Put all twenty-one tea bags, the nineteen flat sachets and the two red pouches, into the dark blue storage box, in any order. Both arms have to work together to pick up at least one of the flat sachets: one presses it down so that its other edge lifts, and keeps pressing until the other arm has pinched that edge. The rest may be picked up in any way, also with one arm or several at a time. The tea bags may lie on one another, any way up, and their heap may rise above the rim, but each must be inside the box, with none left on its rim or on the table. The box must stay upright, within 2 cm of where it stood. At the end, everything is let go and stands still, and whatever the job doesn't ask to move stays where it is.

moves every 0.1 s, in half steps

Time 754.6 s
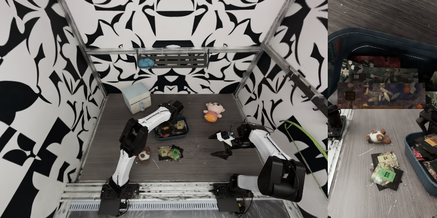C551 R559675327408539508509499600086 L500702377484594530592503539077

L509494504501504496500
L505494504
L502492504
L500492503
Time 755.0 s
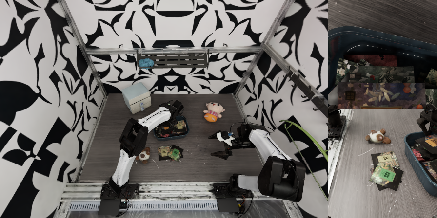C551 R559675327408539508509499600086 L500702377486594530593502538077

L500492503
L500492503
L500492503
L500494503
L499496502
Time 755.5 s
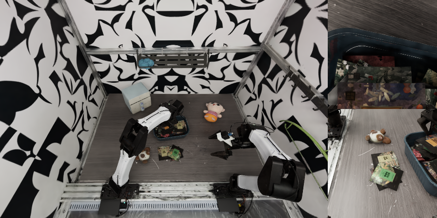C551 R559675327408539508509499600086 L501701378487594531593501538077

hold
hold
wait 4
L498498499500498500514
L497498500500498500511
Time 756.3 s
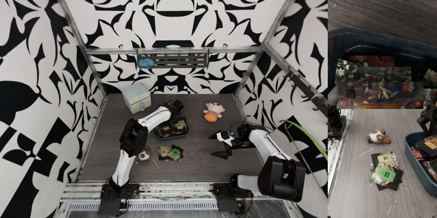C551 R559675327408539508509499600086 L501701378486594530593501538084

L497498500500498500507
hold
hold
hold
L500466500
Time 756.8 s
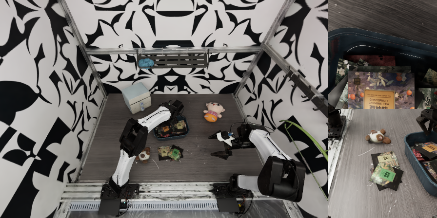C551 R559675327408539508509499600086 L501701378486594530593501538087

L500434497
L513430458494522501500
L522448412484544505500
L534478352471576509500
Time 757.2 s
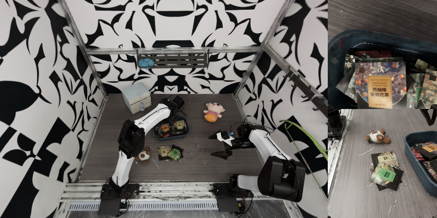C551 R559675327408539508509499600086 L502691374489595531595501530087

L555494312465598507500
L563506298466610502500
L563510306468612499500
L552510345476594495500
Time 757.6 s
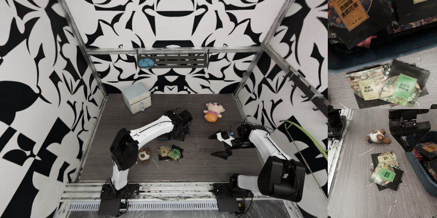C551 R559675327408539508509499600086 L510690345499598518598505479087

L543508380483576493500
L528508431489548492500
L517506463492530494500
L509506481495516496500
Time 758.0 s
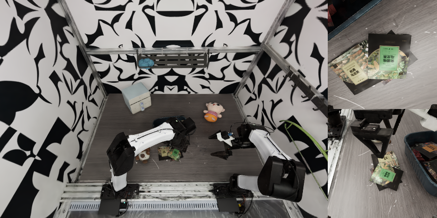C551 R559675327408539508509499600086 L514690335504599513590502457087

L507506483497512498500
L505504486497508498500
L504504488497506498500
L503504490497506498500
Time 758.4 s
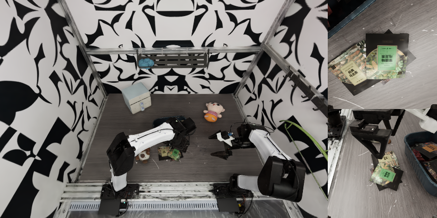C551 R559675327408539508509499600086 L515691334505599512589501455087

L501502491
L503500492
L504498495
hold
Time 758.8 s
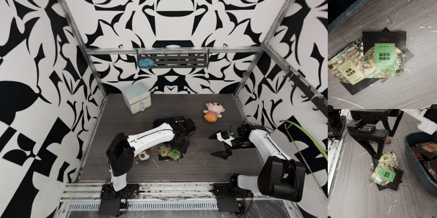C551 R559675327408539508509499600086 L515691333506599511588500453087

hold
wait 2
L501522496503500502500
L501544491506500505500
L505574484510502507500
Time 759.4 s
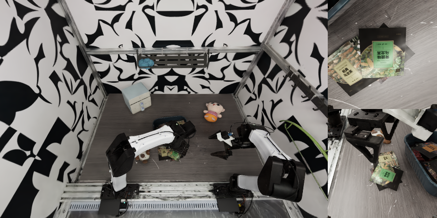C551 R559675327408539508509499600086 L515696331505599510587501451087

L509588487514500508500
L512580497515498506500
L516568505516496505500
L511556518515492503500
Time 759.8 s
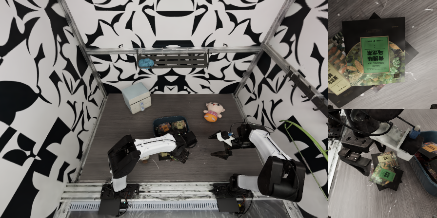C551 R559675327408539508509499600086 L516706327503599515585505448087

L502550521509490504500
L496544522506490505500
L493538522505490504500
L491532519504492505500
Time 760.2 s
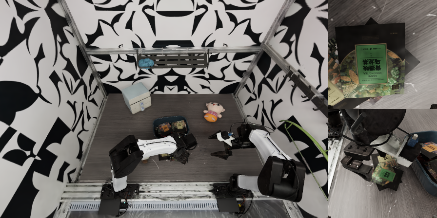C551 R559675327408539508509499600086 L516709327504598517586505449087

L492528514502492507500
L492524514502492507500
L491522513502492507500
L491522513501492508500
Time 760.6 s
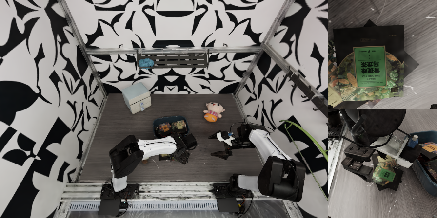C551 R559675327408539508509499600086 L517710328505598518586505449087

L488522513501492508500
L489518512501494508500
L493508510502496504500
L498500506
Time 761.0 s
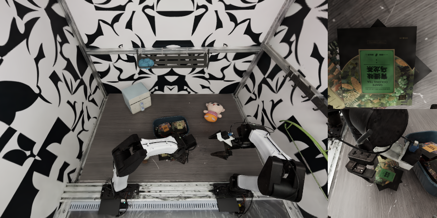C551 R559675327408539508509499600086 L515713329500598518587509451087

hold
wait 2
L498504506
L496508512
L496514509
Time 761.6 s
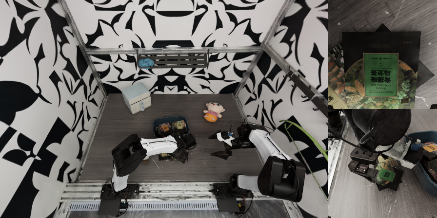C551 R559675327408539508509499600086 L515713330501598519588508453087

L495520504
L497524498
L496524495
L498522496
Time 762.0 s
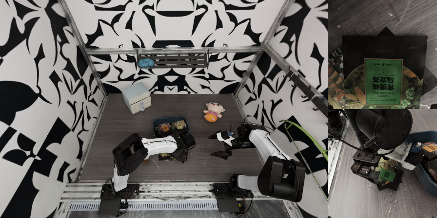C551 R559675327408539508509499600086 L515715331501598519588508453087

L498520496
L497520498
L497520498
L494520495
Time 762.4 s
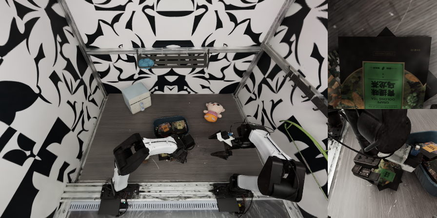C551 R559675327408539508509499600086 L515717331501598519588508454087

L492520494
L490520493
L492520494
L495514494
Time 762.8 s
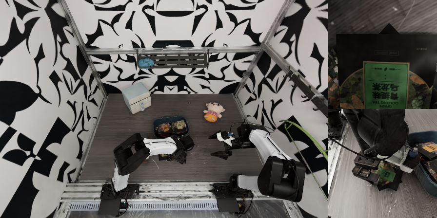C551 R559675327408539508509499600086 L514719331501598519588509454087

L495514494
L493514492498504503495
L493512492498504503495
L493512492498504503495
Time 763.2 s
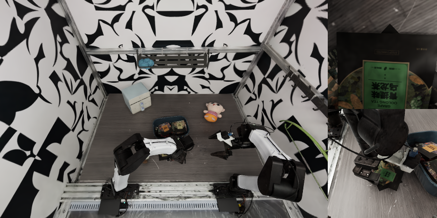C551 R559675327408539508509499600086 L514719331501598520588509454083

L493514492496504502495
L493514490496504502495
L493514490496504502495
L493514490496504502495
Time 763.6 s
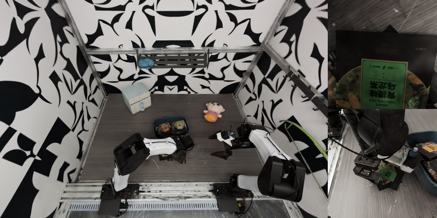C551 R559675327408539508509499600086 L514719331501598520588509454079

L493514490496504502495
L493514490496504502495
L493514490496504502509
L493514490496504502500
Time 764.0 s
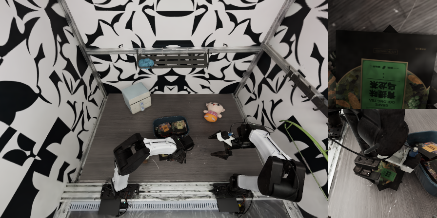C551 R559675327408539508509499600086 L514719331501598520588509454078

L493514490496504502500
L493514490496504502500
L493514490496504502500
L493514490496504502500
L493514490496504502500
L493514490496504502500
L498496479496504502500
L505480466496504502500
L508452461
L510426463
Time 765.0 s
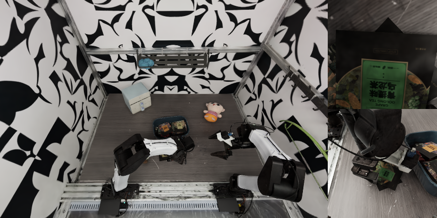C551 R559675327408539508509499600086 L514718329498598519588510453078

L514392471
L516368482
L508342486499508494500
L497332483497516498500
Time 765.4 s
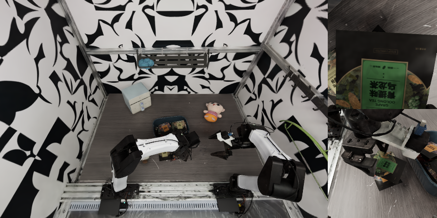C551 R559675327408539508509499600086 L518700329502598520588508453078

L488336513496530499500
L483344544493542500500
L479396593492562497500
L479450631492576497500
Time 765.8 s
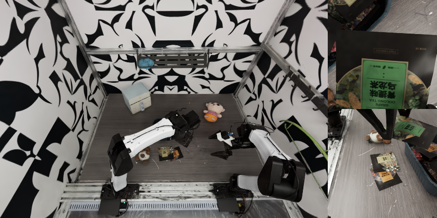C551 R559675327408539508509499600086 L519676339511597523583504444078

L489502643493588500500
L508518645492596497500
L522520615498590489500
L525518585501580486500
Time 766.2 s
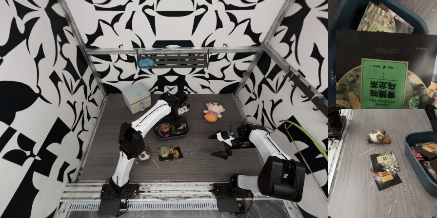C551 R559675327408539508509499600086 L515680369516598515558503419078

L523542537499560487500
L528564516499542487500
L531580498498530489500
L528582496501520488500
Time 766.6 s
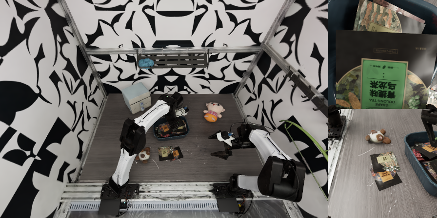C551 R559675327408539508509499600086 L513693372517598509544500410078

L533556502505516486500
L534536505507512483500
L535504506509510481500
L530494502506510485500
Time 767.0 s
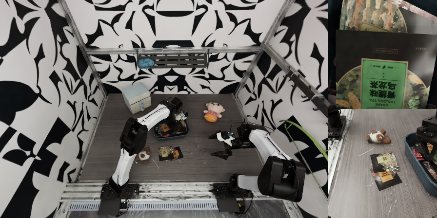C551 R559675327408539508509499600086 L514702373518598509543501410078

L528482498505510486500
L526480494504510488500
L523480492501510488500
L523482492501510488500
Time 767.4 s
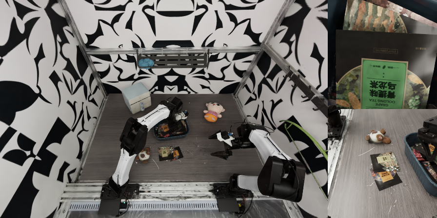C551 R559675327408539508509499600086 L515702373520597510542501409078

L518482493500508490500
L514482495501506491500
L508484496502504494500
L505486496
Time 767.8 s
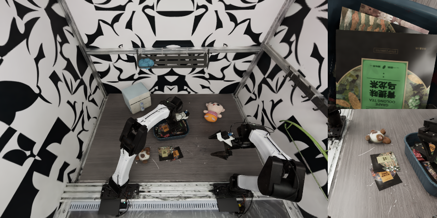C551 R559675327408539508509499600086 L517701373524597509539499408078

L502490497
hold
L500504497
L500506497
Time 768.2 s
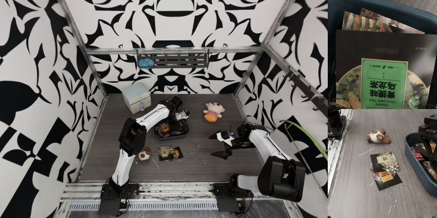C551 R559675327408539508509499600086 L517699373525596510539500408078

L500506497
L500504500
hold
hold
hold
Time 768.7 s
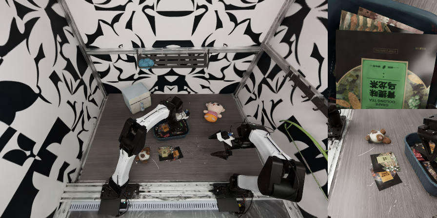C551 R559675327408539508509499600086 L517699372525596510539500408078

L499502502500498503514
L499502502500498503510
L499502502502498501506
hold
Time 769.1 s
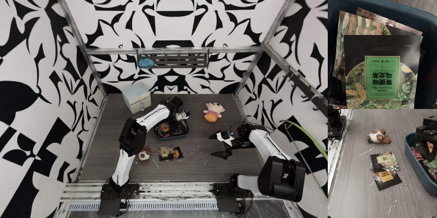C551 R559675327408539508509499600086 L518699372525596510538500408087

L498502503
hold
L497466500
L498430496
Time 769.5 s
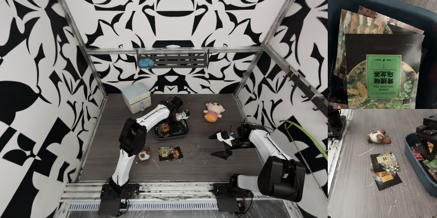C551 R559675327408539508509499600086 L517698373524597510539500408087

L486426468493472502500
L476438438486446505500
L455474395479416509500
L444494373476396510500
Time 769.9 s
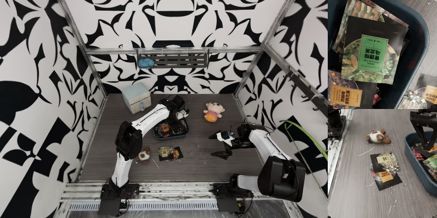C551 R559675327408539508509499600086 L515690363520597511559497419087

L438506371479382509500
L440506379486372509500
L443506389491370509500
L443506394496370509500
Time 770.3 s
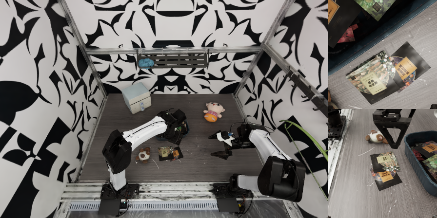C551 R559675327408539508509499600086 L507691341508599511592496462087

L450504416499388509500
L454504434501404508500
L464504464502434507500
L470504483501458506500
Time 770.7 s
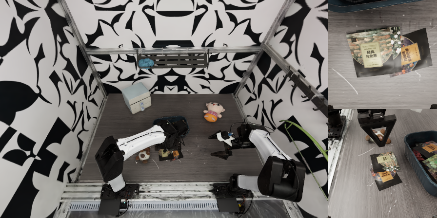C551 R559675327408539508509499600086 L504691331502599512600498500087

L475502497501476506500
L478502499500486507500
L478502499500490507500
L478502499500494507500
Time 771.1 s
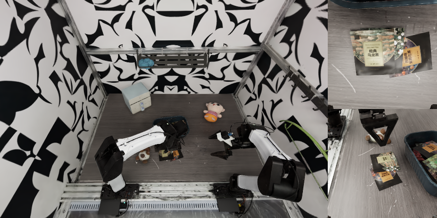C551 R559675327408539508509499600086 L503691331501599513600498508087

L481500499500496507500
L487500498
L494500498
hold
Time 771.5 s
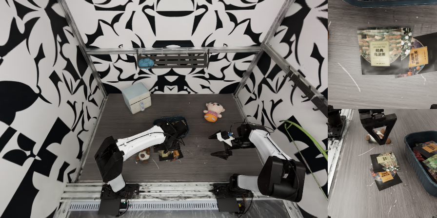C551 R559675327408539508509499600086 L501691330498599513599501510087

hold
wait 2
L500522500508500499500
L497544500516498499500
L494576501526494499500
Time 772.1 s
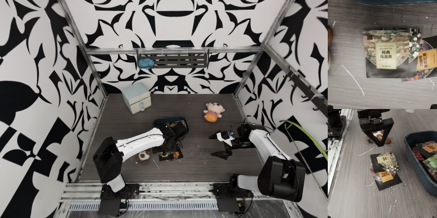C551 R559675327408539508509499600086 L499694329496599514599502511087

L505590506534492495500
L514582515536492492500
L522564524535490486500
L532536528529494484500
